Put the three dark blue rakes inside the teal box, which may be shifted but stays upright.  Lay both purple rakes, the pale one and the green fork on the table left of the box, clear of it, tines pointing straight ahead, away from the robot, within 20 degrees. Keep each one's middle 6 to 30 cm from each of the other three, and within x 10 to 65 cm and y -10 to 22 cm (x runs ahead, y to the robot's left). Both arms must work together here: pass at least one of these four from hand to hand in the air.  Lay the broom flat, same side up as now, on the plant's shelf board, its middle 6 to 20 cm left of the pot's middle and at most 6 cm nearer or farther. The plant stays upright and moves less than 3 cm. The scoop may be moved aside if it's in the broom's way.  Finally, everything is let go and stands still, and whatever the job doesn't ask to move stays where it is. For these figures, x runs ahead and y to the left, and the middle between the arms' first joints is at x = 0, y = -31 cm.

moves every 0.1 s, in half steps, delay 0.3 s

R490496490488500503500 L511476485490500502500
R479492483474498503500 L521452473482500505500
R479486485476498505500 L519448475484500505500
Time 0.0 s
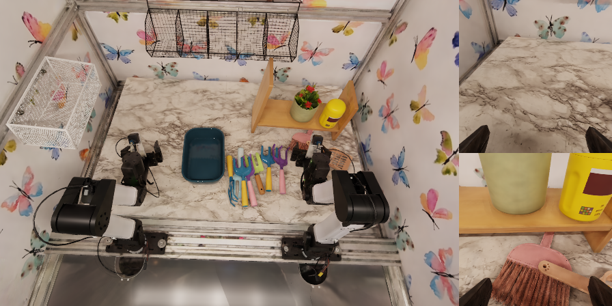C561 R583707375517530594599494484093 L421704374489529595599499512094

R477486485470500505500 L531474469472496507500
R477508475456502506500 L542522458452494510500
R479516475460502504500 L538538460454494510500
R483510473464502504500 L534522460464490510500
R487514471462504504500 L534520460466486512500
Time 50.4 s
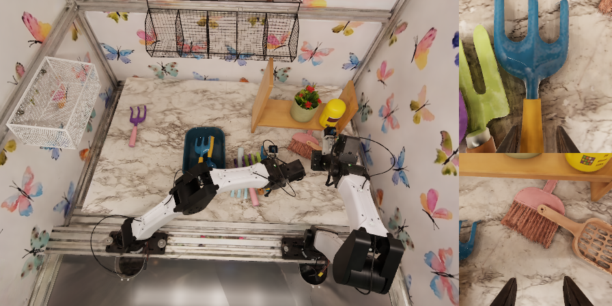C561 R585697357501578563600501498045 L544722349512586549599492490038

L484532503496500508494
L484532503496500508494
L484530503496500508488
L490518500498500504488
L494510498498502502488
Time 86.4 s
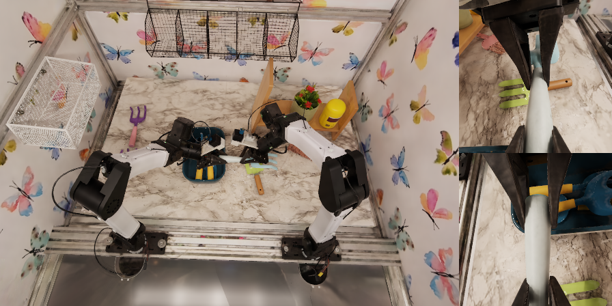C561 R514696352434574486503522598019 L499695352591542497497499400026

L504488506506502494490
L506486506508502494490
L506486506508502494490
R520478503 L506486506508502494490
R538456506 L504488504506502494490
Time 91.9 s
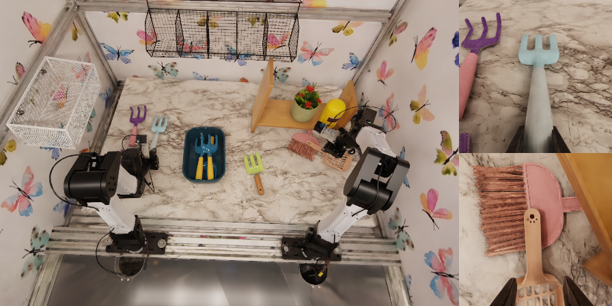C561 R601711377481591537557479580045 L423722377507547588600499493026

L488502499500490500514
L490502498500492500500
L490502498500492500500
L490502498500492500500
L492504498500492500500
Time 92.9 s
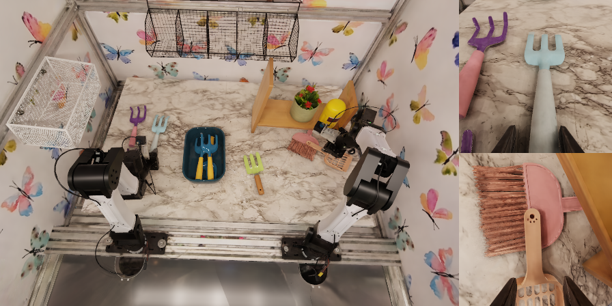C561 R601711377481591537557479580045 L422723377503546589600500497043

hold
R500524504 L500480500
R498546508 L500460500
R496562510 L506444500
R492568506 L512440497496500500500
R492554502 L535456486486500499500
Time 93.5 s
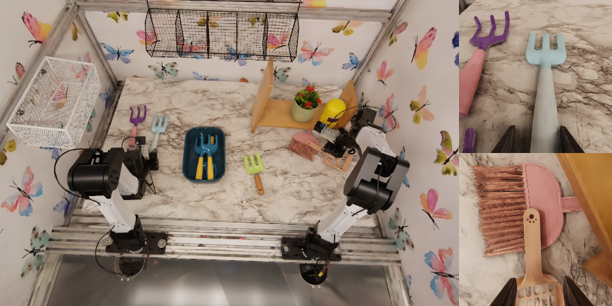C561 R601712377481591538557479579045 L421722377502546589600500498043

R492540504 L555468478478498499500
R492524502 L541490478478496499500
R490518500 L539500472476490501500
R488518497 L539500470474486501500
R488520495 L559482467476488501500
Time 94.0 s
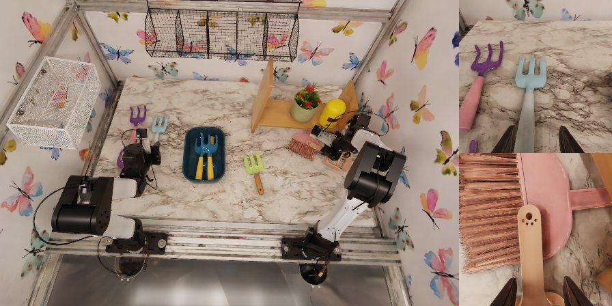C561 R602721379481591538558479579045 L429708377505542590600499494043

R486520493 L563470471480488501500
R486518491 L559480469478484501500
R485516489 L556494463474482503500
R485516489496498500494 L554500462474480505500
R485516489496498500494 L554500462478480505500
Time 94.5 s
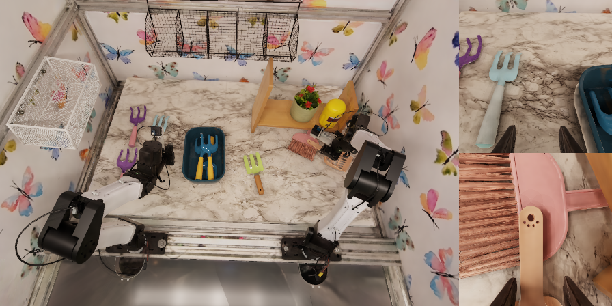C561 R603721380482590539558478578045 L444703372506551586600498495043

R490512492496498500489 L552504464478480505500
R496506496498498500489 L552508462478480505500
R500502498500500500489 L553504466480480505500
R500502498500500500489 L555502466480482507500
R500502498500500500494 L555504466482482507500
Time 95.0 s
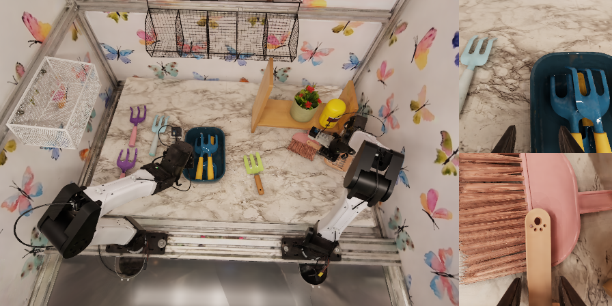C561 R601723379481591537557479579035 L461702366504561579600497498043

R500502498500500500494 L554504464482482507500
R500502498500500500494 L554504464482484507500
R500502498500500500504 L552502464482484509500
L552502464482484509500
L552502464482484509500
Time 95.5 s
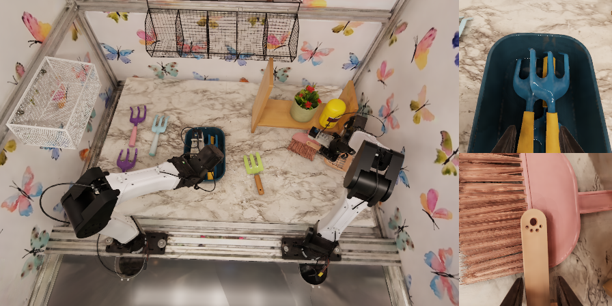C561 R601723379481591537557479579033 L479702360501569572600496503043

L552504462482486511500
L550506462482486511500
L550508462482488511500
R500492498 L550512462483488513500
R500482498 L552514460481490513500
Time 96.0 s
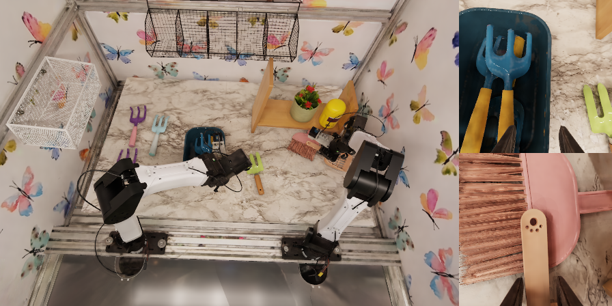C561 R601723379481591537557479579033 L495702355499575566600494507043

R500472498 L552516458479490513500
R500468494 L550522456479492513500
R502464492 L548528456479492513500
R502460490 L542530458479492513500
R502460494 L520526465483492515500
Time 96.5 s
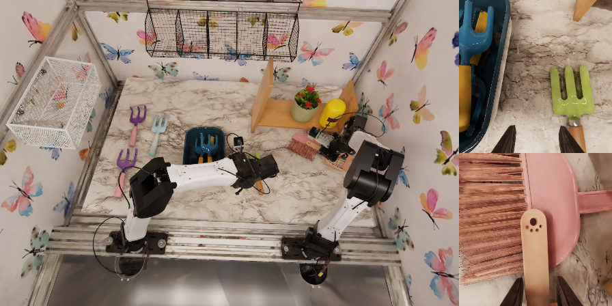C561 R601723379481591537557479579033 L513703349497580560599494512043

R504458492 L509522470483494515500
R503460488 L501520474485494515500
R505460484 L505518476487496515500
R503464484 L503520476489498515500
R505466488 L497520476489498517500
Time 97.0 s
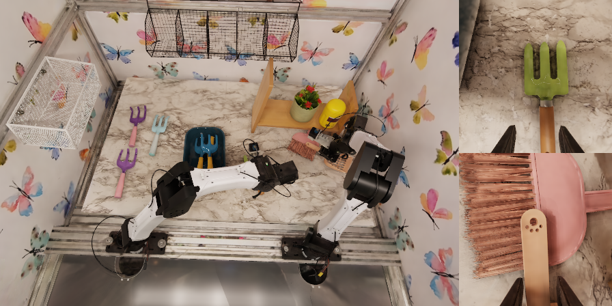C561 R600722377480591535557482580033 L527707344497585553598493516043

R506468490 L493516478489498517500
R506468490 L491512482491498514500
R506468490 L489512482491498514500
R508468490 L489512482493500514500
R506468492 L491514482493500514500
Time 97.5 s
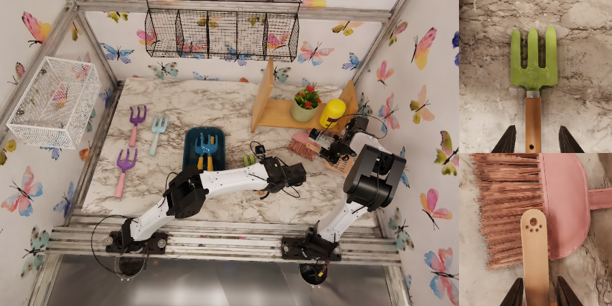C561 R599721374480591535557482580033 L533710342496587549598494518043

R506468494 L485512483493500516500
R506470498 L481510487493500516500
R506470500 L475508489495500514500
R506472500 L473506489495500514500
R506472500 L473508489495500514500
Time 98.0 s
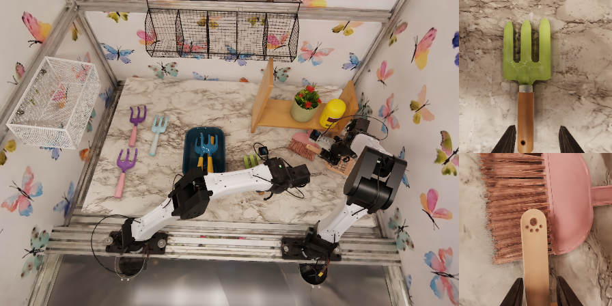C561 R599720373480592535557482580033 L535711341496588548598494519043

R504474502 L473506489495500514500
R502480504 L476506491495500514500
R500488504 L482506493496500510500
R500492506 L490504496498500506500
R502494508 L496502498
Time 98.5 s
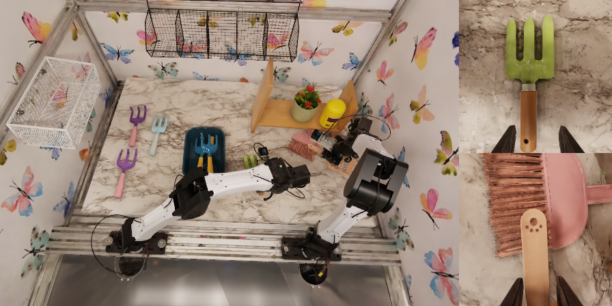C561 R600718372481591536557480580033 L534711340494588547598497519043

R502494508
R500496506
hold
hold
hold
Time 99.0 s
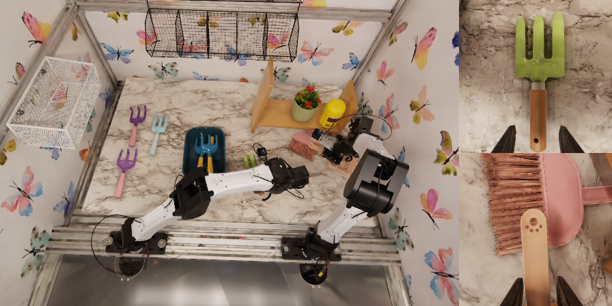C561 R600716372481591537557480580033 L532711339490589545598501519043

R499500472500496500500
R499502442500492500500
R499504426500492500500
R494508412498488500500 L502522502
R488510408496486502500 L500542502
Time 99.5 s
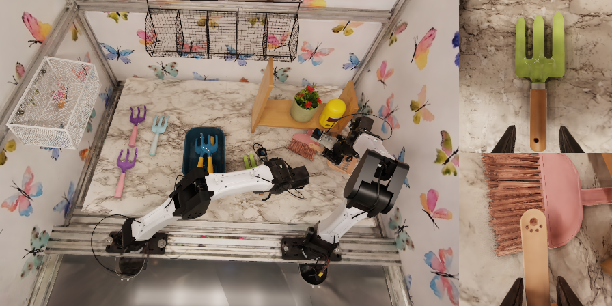C561 R600716371481591537556479580033 L532711339490589545598501519043

R486514415496486502500 L498552500
R484514409494486502500 L500554504
R484514407494484502500 L504546510
R484514413494484504500 L504542510
R482518417494486504500 L501540512
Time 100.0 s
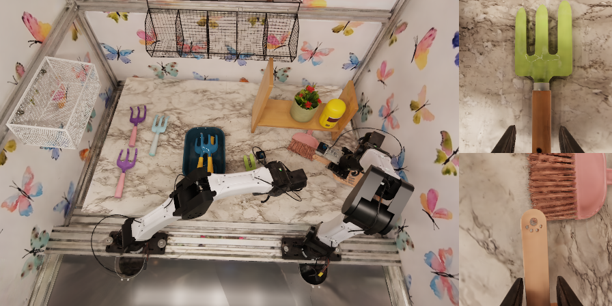C561 R602715357481590539553476582033 L531717339489589545598502519043

R478524421494484506500 L501538514
R477534431494488506500 L499530514
R478538445494490506500 L497524512
R478544461494492506500 L494514510
R483548469496494504500 L492510510
